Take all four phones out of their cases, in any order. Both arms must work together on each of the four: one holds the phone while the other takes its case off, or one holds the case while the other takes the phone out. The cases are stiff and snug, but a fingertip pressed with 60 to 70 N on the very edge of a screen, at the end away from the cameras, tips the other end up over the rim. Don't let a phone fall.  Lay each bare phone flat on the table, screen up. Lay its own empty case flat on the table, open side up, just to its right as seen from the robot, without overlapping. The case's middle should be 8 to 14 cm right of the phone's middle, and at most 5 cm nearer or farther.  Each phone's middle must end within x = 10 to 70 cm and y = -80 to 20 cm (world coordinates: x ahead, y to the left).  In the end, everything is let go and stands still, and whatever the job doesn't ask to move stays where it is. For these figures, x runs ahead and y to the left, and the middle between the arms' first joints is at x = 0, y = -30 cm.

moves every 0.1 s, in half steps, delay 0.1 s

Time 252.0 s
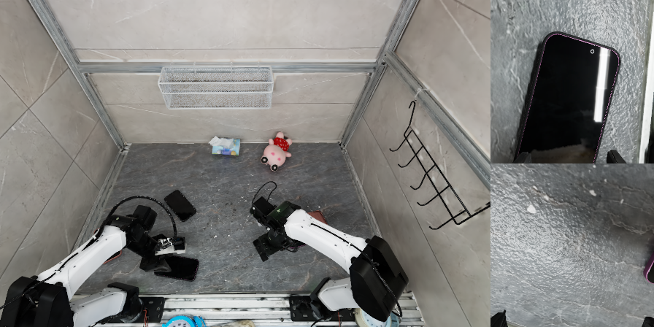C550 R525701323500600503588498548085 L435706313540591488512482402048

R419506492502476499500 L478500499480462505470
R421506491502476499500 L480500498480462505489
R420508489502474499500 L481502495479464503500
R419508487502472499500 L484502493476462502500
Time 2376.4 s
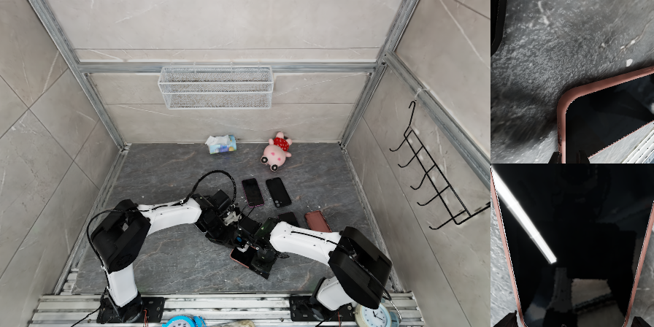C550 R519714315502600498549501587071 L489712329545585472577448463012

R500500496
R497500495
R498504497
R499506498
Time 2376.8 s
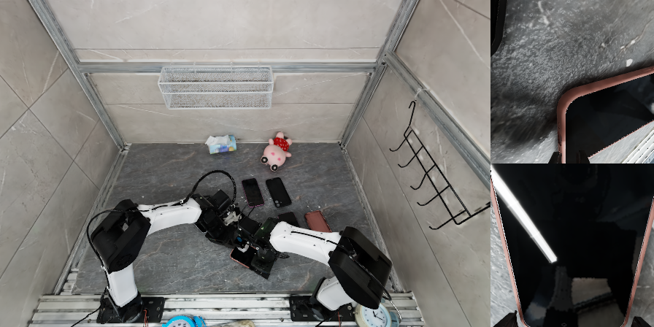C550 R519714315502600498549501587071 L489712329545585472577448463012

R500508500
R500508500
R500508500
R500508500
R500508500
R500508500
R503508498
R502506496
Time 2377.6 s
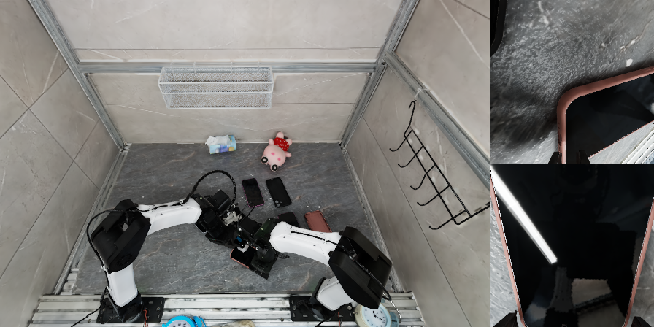C550 R519714315502600498549501587071 L489712329545585472577448463012

R502506496
R503504498
R503502498
R502502499
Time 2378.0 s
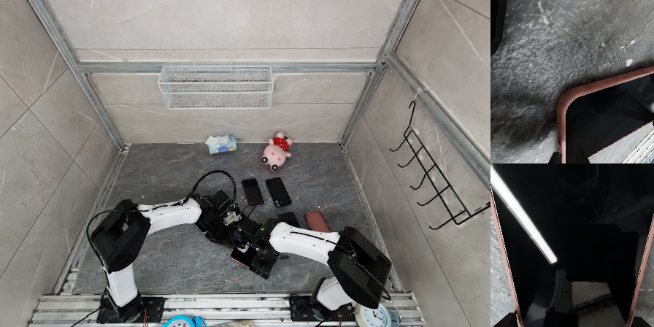C550 R519715314502600498549501587071 L489712329545585472577448463012

hold
hold
hold
hold
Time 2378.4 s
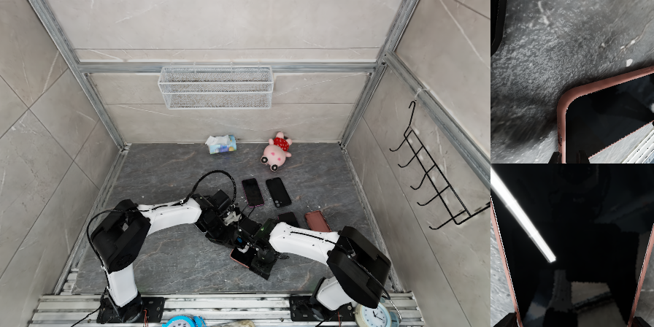C550 R520715314502600498549501587071 L489712329545585472577448463012

R500500500
R498502501
R500504500
R500504500
R502508499
R503512498
R502516496
R504522495499500498500
R504520495
R504520495
R504520495
R504520495
R504520495
R504520495
R504520495
R504520495
R509524495
R511528496497500495500
R514534496499500494500
R518538494498500492500
R518538494498500492500
R518536494498500492500
R514536496498500492500
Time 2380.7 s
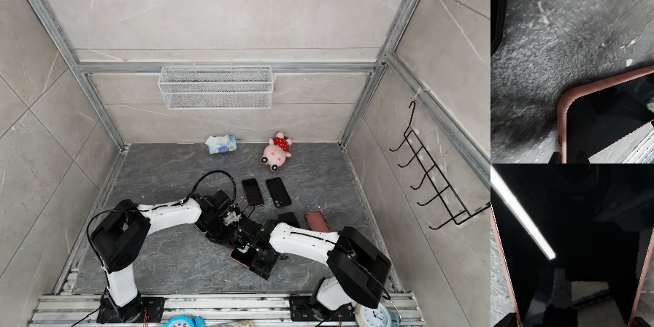C550 R520715314502600498549501587071 L489712329544585472577448463012

R514534496498500492500
R516536495498500492500
R516534495499500494500
R516534495499500494500
R516534495499500494500
R514534496499500494500 L500504500
R514534496498500492500 L500506500
R514534496498500492500 L502508499
R516536495498500492500 L503510501
R516534495499500494500 L503510501
R516534495499500494500 L503508501
R516534495499500494500 L502508499
R514534496498500492500 L502508499
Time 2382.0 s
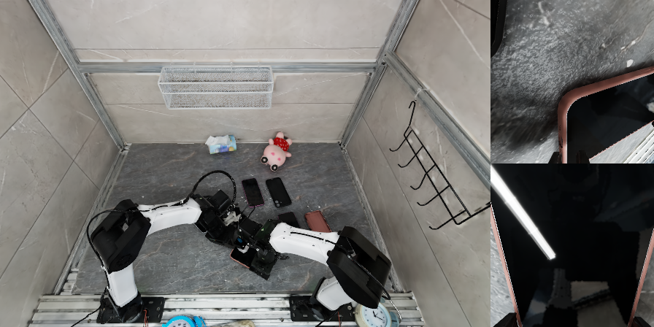C550 R520715314502600498549501587071 L489713329545585473577448463012

R514536496498500492500 L502508499
R516536495498500492500 L502508499
R516534495499500494500 L500508500
R516534495499500494500 L500508500
R514534496499500494500 L500506500
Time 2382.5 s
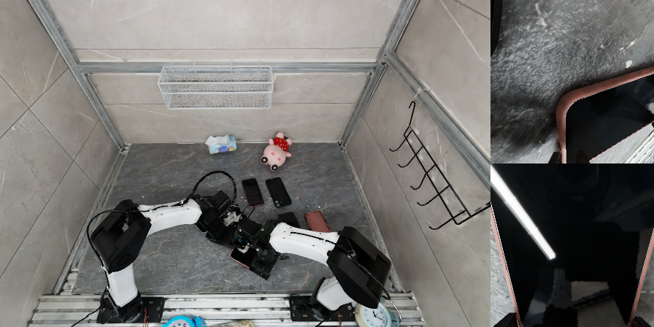C550 R520715314502600498549501587071 L489713329545585473576447462012

R514534496498500492500 L499506498
R514534496498500492500 L499504498
R516536495498500492500
R516534495499500494500
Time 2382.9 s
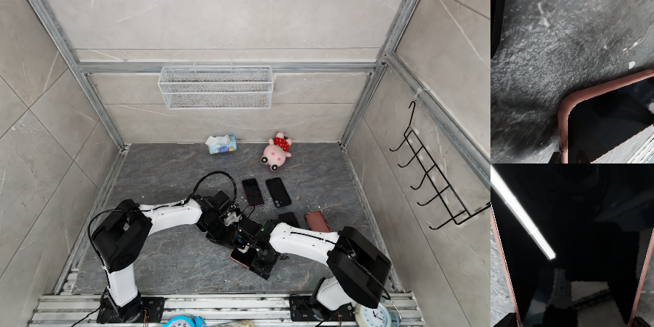C550 R520715314502600498549501587071 L489714329545585473577448463012

R516534495499500494500
R516534495499500494500 L500504500
R514534496498500492500 L502506499
R514534496498500492500 L502508499
R516534495498500492500 L503508498
R516534495499500494500 L502506499
R516534495499500494500
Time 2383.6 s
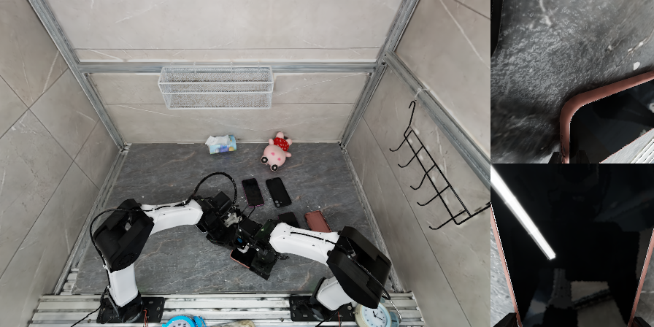C550 R520715314502600498549501587071 L489715328544585472577448463012

R516534495498500492500
R514534496498500492500
R516536495498500492500
R516534495499500494500
R516534495499500494500
R516534495499500494500
R514534496498500492500 L503504501
R514534496498500492500 L504506500
R516536495498500492500 L505508497
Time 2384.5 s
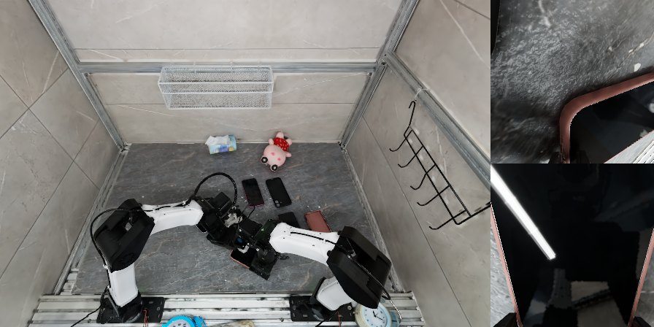C550 R520715314502600498549501587071 L490715328545585472577448463012

R516534495499500494500 L505510497
R516534495499500494500 L505510497
R516534495499500494500 L506510499
R514534496498500492500 L506510499
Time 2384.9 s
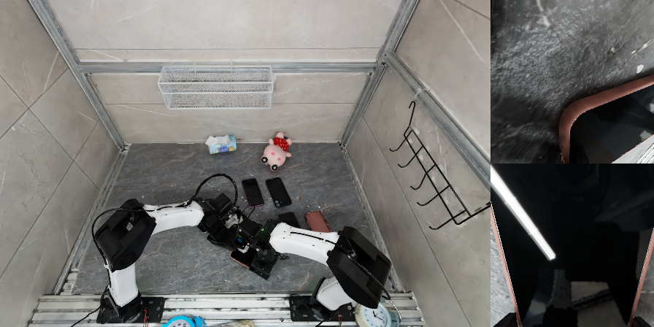C550 R520715314502600498549501587071 L490716328545585472577448463012

R514534496498500492500 L506510499
R516536495498500492500 L506510499
R516534495499500494500 L506510499
R516534495499500494500 L506510499
R516534495499500494500 L506510499
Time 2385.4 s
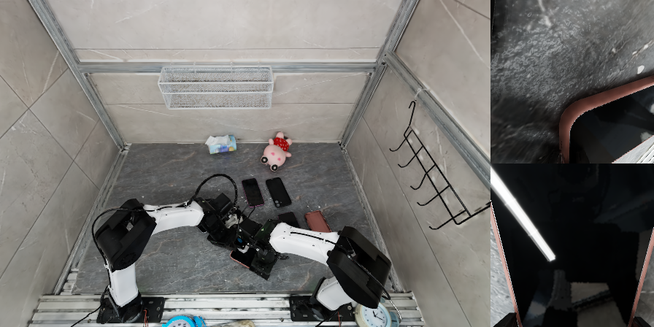C550 R520715314502600498549501587071 L490716328545585472577448464012

R514536496498500492500 L506508499
R514536496498500492500 L504508500
R514534496498500492500 L506516499
R516534495500500493500 L508524498504502502500
R516534495500500493500 L508532498504504502500
R516534495498500492500 L507538496506504503500
R514534496498500492500 L507540496506504503500
R516534495499500491500 L508546498506504503500
R516534495500500493500 L509552495507506505500
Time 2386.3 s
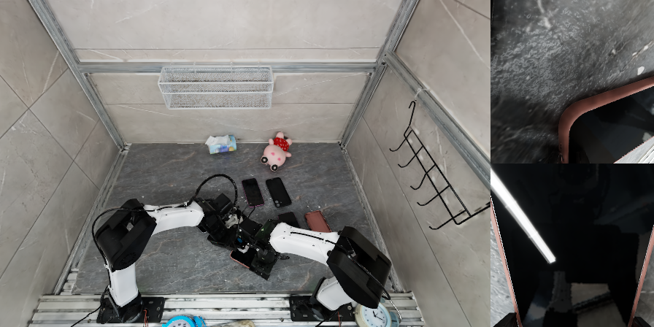C550 R520715314502600498549501587071 L490716328545585473577447464012

R516534495500500493500 L509556495507506508500
R517536497498500492500 L509556495507506508500
R515534498498502492500 L509556495506506506500
R516534495499500491500 L509554495506506506500
R516534495500500493500 L509554495506506506500
R516534495499500494500 L509554495506506506500
R517534497498500492500 L509554495506506506500
R514534496499500491500 L509554495506506506500
R516536495499500491500 L509554495506506506500
R516534495499500491500 L510556497509506507500
R517534497498500492500 L512560497509506507500
R517534497499500491500 L513562499510506506500
R516534495500500493500 L514564501510506506500
R516534495500500493500 L514564501510506506500
R517534497499500491500 L514564501510506506500
R515534498499500491500 L514562501512506505500
R517534497498500492500 L514562501512506505500
R517534497500500493500 L514562501512506505500
R516534495500500493500 L514564501510506506500
R516534495498500492500 L514564501510506506500
R515534498499500491500 L514562501510506506500
R516536495499500491500 L514562501512506505500
R516534495499500491500 L514562501512506505500
R517534497499500491500 L514562501510506506500
R517534497499500491500 L514564501510506506488
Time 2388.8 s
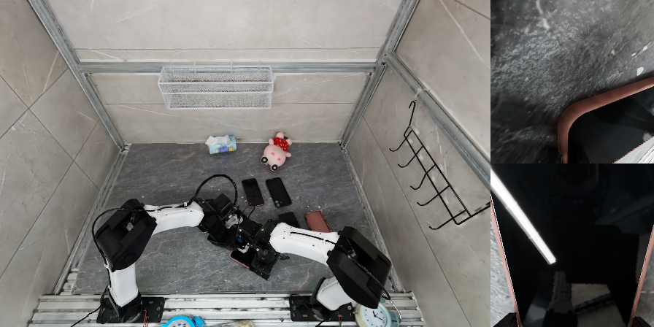C550 R520715314502600498549501587071 L490716328545585473577447464012

R517534497500500493500 L514564501510506506488
R516534495500500493500 L512558500510506506490
R516534495500500493500 L513562502510506506490
R515534498499500491500 L513560499510504506491
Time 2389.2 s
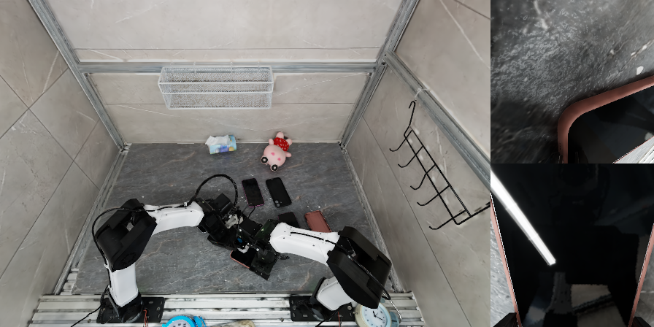C550 R520715314502600498549501587071 L490717328545585472576447462011

R515534498498502492500 L513560499510504506491
R517536497498500492500 L513560499510504506491
R516534495500500493500 L513560499510504506491
R516534495500500493500 L513560499510504506491
R516534495499500494500 L513560499510504506491
R515534498499500491500 L513560499509504507491
R514534496499500491500 L513560499509504507491
R514536496498500492500 L513560499509504507491
R517534497498500492500 L513560499509504507491
R516534495500500493500 L513560499509504507491
R516534495500500493500 L513560499509504507491
R516534495500500493500 L513560499509504507491
R515534498498500492500 L513560499509504507491
R515534498498500492500 L513560499509504507491
R516536495498500492500 L513560499509504507492
R516534495500500493500 L513560499509504507492
R516534495500500493500 L513560499509504507492
R516534495500500493500 L513560499509504507492
R514534496498500492500 L513560499509504507492
R515534498498500492500 L504566500509502511492
R514536496499500491500 L497570499508502514492
R516534495499500491500 L491574501507502517492
R516534495499500494500 L491574501507502517492
R517534497500500493500 L487574501508500518492
R516534495499500491500 L482576501508500521492
R514536496498500492500 L475580501509500523492
R516536495498500492500 L470584501509498527492
R516534495500500493500 L468582500509498527492
R516534495500500493500 L468584500507498528492
R516534495500500493500 L468584500507498528492
R515534498498500492500 L468582500507498528492
R515534498500500493500 L470580501509498527492
R514534496499500491500 L469580502509498527492
R516534495498500492500 L469582502507498528492
R517536497498502492500 L468582500507498528492
R517534497500500493500 L469582499507498528492
R516534495500500493500 L470580501509498527493
R516534495500500493500 L470580501509498527493
R514534496498500492500 L470580501509498527493
R515534498498500492500 L470582501507498528493
R516536495499500491500 L470582501507498528493
R516534495500500493500 L470582501509498527493
R516534495500500493500 L470580501509498527493
R515534498499500494500 L470580501509498527493
R515536498498500492500 L470582501509498527493
R514534496498500492500 L470582501509498527493
R516534495499500491500 L470582501507498528493
R516534495500500493500 L470582501506498526493
R516534495500500493500 L470580501508498525493
R516534495498500492500 L470580501508498525493
R515534498498500492500 L470580501508498525494
R516536495498500492500 L466582501507498528494
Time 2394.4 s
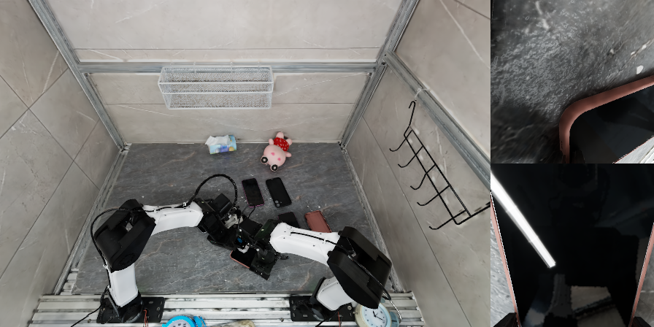C550 R520715314502600498549501587071 L490716328546585473576447462007

R516534495500500493500 L467584499507498528500
R516534495500500493500 L469578499507498528500
R514534496499500494500 L468580500507498528500
R514534496498500492500 L468582498507498528496
R514534496499500491500 L468580498507498528496
R516536495499500491500 L468582498507498528496
R516534495500500493500 L468582498507498528496
R517534497500502493500 L468582498506498529496
R517534497499502494500 L468582498506498529496
R515534498498500492500 L468582498507498528496
R514534496498500492500 L469580499507498528497
R514534496498500492500 L469580499506498526497
R516534495500500493500 L468582498506498526497
R516534495500500493500 L469580499506498526497
R516534495499500494500 L469580499506498526497
R512538497499500494500 L468582498506498526497
R511540498 L469580499506498526497
R506542499 L468580498506498526497
R503542501501500497500 L469580499506498526497
R504542500 L469580499506498526497
R505542501 L468582498504498527497
R504542502 L469580499506498526497
R504542502 L469580499506498526497
R504540502 L469578499506498526497
R504542502 L469580499506498526498
R503542501 L469580499506498526498
R503542501 L469580499506498526498
R503542501 L474582506509498527498
R504542502 L475582512512498525498
R504540502 L478582518514498524498
R504540502 L479582524519496524498
R504540502 L482584529520496523498
R504540502 L483584535522496522498
R503540501 L484584537525496523498
R503540501 L484584537525496523498
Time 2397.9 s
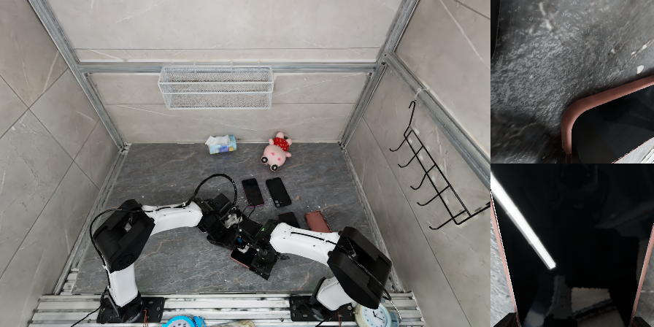C550 R520715314502600498549501587071 L490716329545585474576448462002

R504540502 L484584537525496523498
R504542502 L484584537525496523498
R504540502 L484584537524496521499
R503540501 L484586537524496521499
R503540501 L484584537524496521499
R504540502 L484584537525496523499
R504540502 L484584537525496523499
R504540502 L484586537524496521499
R503540501 L484584537524496521499
R503540501 L484584537524496521499
R504540502 L484586537524496521499
R504540502 L484586537522496522499
R504540502 L484586537524496521499
R503540501 L486586536524496521499
R504540502 L486586536524496521499
R504540502 L483588535523496524500
R504540502 L481592534523496524500
R503540501 L479596531522496526500
R503540501 L478598529522496526500
R504540502 L476598530522496526500
R504540502 L477598532522496526500
R504540502 L476598530522496526500
R503540501 L478598529522496526500
R503540501 L476598530522496526500
R504540502 L477598532522496526500
R504540502 L476598530522496526500
R504540502 L478598529522496526500
R503540501 L500500500500500500500
R503540501
R504540502 L497510499
R504540502 L496510500
R504540502 L494508501
R503540501 L494506501
R503540501 L494504501
R504540502 L492502502
R504540502 L491502501
R504540502 L491500501
R503540501 L489498502
R504540502 L489496502
R504540502 L489494502
R504540502 L489492502
R503542501 L488494503500500504514
R503540501 L489494502500500504511
R503540501 L489492502500500504507
R504540502 L493490500
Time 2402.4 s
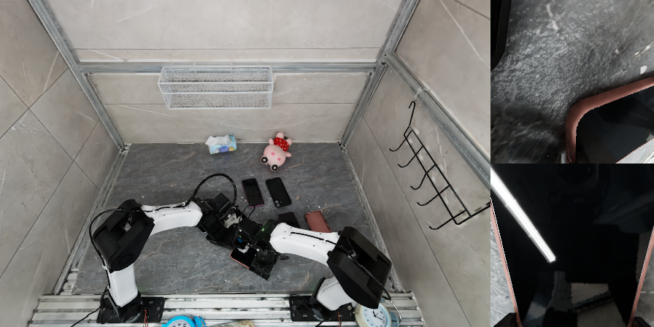C550 R520715314502600498549501587071 L489716329545586475577449461013

R504540502 L493492500
R504540502 L493492500
R503540501 L489480502
R503540501 L487470505
R504540502 L488460507
R504540502 L491450512
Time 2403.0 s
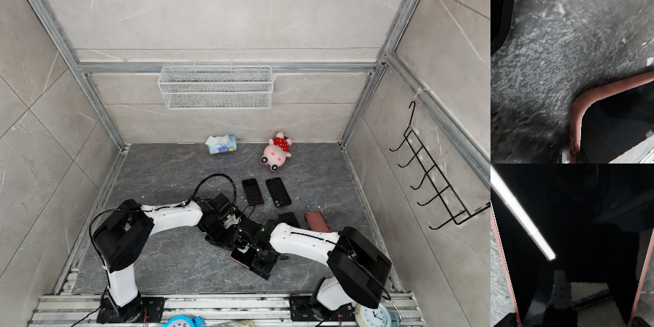C550 R520715314502600498549501587071 L487716327541587472578451462012

R504540502 L495454515506500494500
R503540501 L501460518507498491500
R503540501 L506470515507500491500
R503540501 L506476515505500493500
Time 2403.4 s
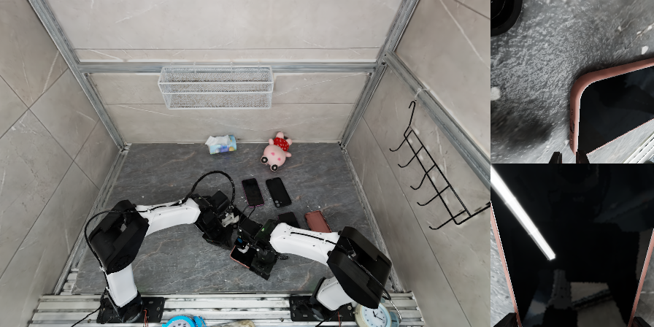C550 R520715314502600498549501587071 L486713328540587472579451462012

R504540502 L509476516507500491500
R504540502 L510476517507498491500
R504540502 L508478514507498491500
R503540501 L509482511505500493500
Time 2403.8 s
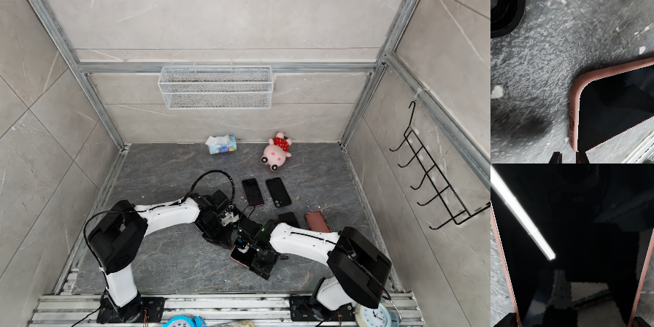C550 R520715314502600498549501587071 L486711328541587473578451462012

R503540501 L509490507503500494500
R504540502 L507496505
R504540502 L504500500
R504540502
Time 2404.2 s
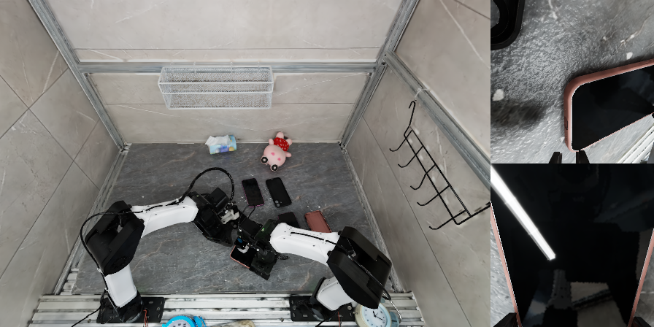C550 R520715314502600498549501587071 L486710330543587475577450461012

R503540501
R503540501
R504540502
R504540502 L498502497
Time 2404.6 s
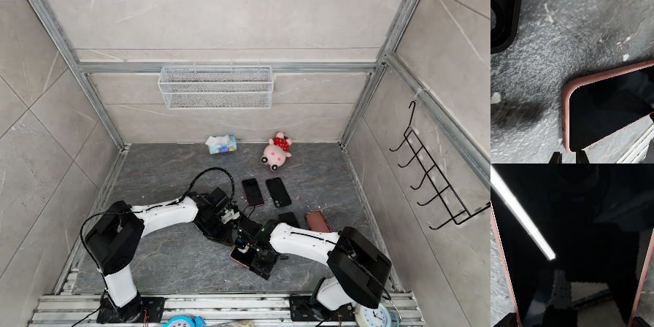C550 R520715314502600498549501587071 L487710330544586474577449461012

R504540502 L498502497
R512538497503500501500 L498502497
R519536493506500503500 L496504498
R519536493506500503500 L497502499
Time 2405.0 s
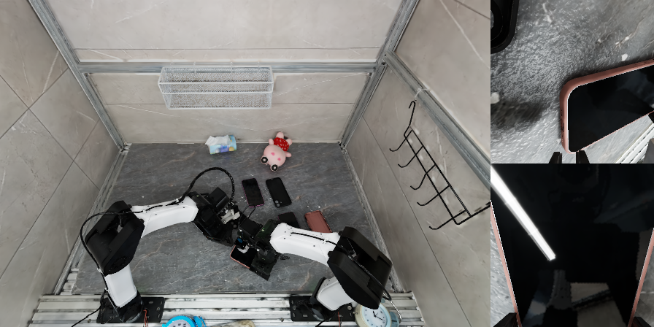C550 R520715314500600499549501587071 L487709330544586474577449461012

R527538491504500502500 L496502498
R531534489503502501500 L498502497
R532534488502502499500 L498504497
R537534488503502498500 L498502497
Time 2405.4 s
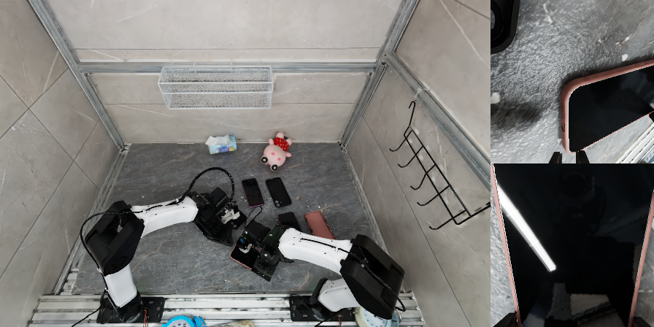C550 R520715314491599505549500587071 L487709330544586474577449461012

R540532486503502498500 L498502497
R545532485505502501500
R546534484504502500500
R546532484501502495500
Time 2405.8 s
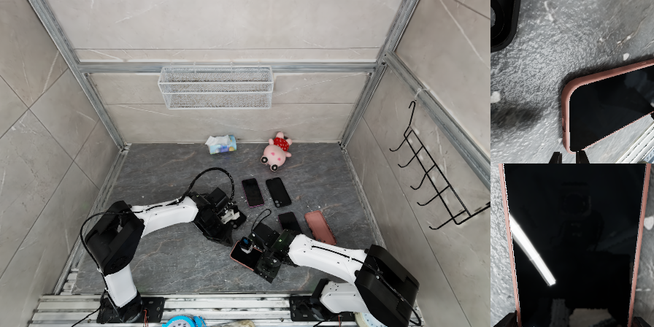C550 R520715314480597511549501587071 L487710330544586474577449461012

R546534484498502485500
R546534484495502480500
R548536483494502478500
R550536482494502478500
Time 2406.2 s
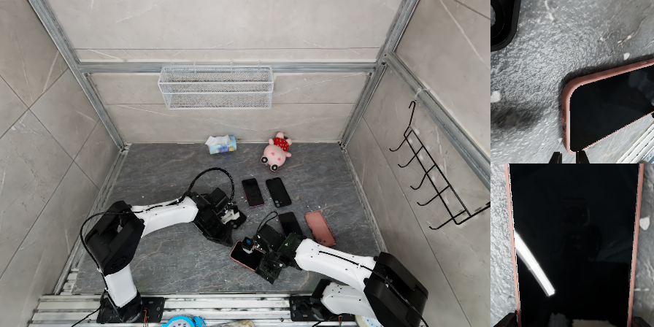C550 R520715314477597512549501587071 L487710329544586474577449461012

R550536482494502478500
R550536482494502478500
R550536482494502478500
R540528486494502482500
R529520490495500487500
R519512493497500490500
R509504495497500495500
R510504497
R510504497497500495500
R510508494497500495500
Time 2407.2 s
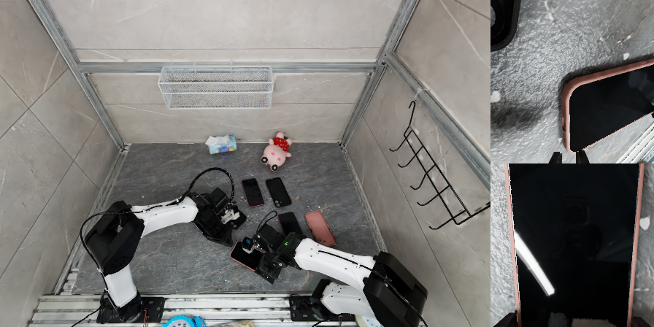C550 R520715314478597511549501587071 L487710329544586474577449461012

R510510494497500495500
R510508494497500495500
R510510494497500495500
R510510494497500495500
R510508494497500495500
R510508494497500495516
R513510495497500495516
